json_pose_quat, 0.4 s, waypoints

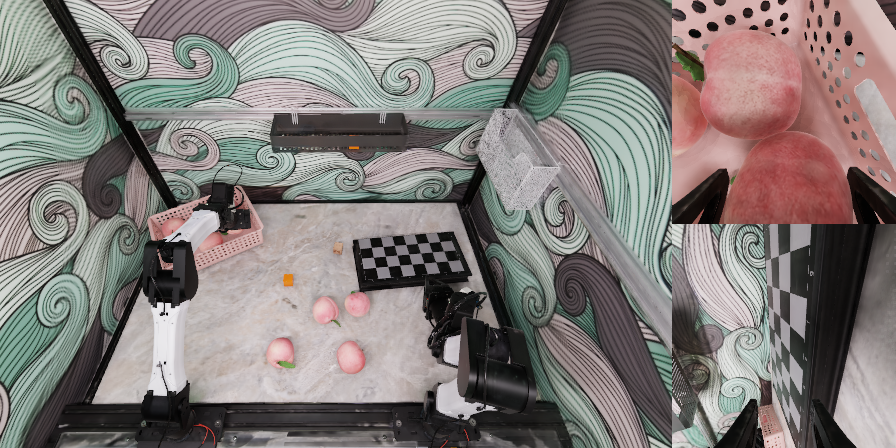R 338 -337 83, 94 9 -32, -32 -3 -95, 37. L 610 295 47, 57 11 -81, 16 -99 -2, 85. Camera -124 -68 902, 65 0 -76, 0 -100 0
{"right": {"position": [0.338, -0.337, 0.083], "rotation": [0.431, -0.601, 0.549, -0.389], "gripper": 0.037}, "left": {"position": [0.610, 0.295, 0.047], "rotation": [0.035, -0.950, -0.072, -0.302], "gripper": 0.085}}

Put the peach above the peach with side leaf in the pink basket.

{"right": {"gripper": 0.036}, "left": {"position": [0.617, 0.291, 0.044], "rotation": [0.023, -0.947, -0.065, -0.314], "gripper": 0.086}}
